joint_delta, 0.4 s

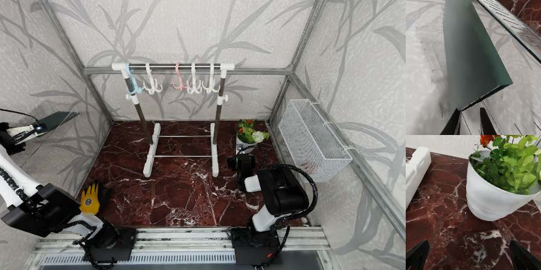R joints 9 90 20 43 15 -5, 376 -292 82, 90 -13 -42, -5 -98 21, 93. L joints 56 84 106 -64 20 105, 249 580 387, 67 40 -63, -53 -34 -78, 19. Camera -147 -76 843, 67 -1 -74, -1 -100 1

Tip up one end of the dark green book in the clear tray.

L533437311756683518517
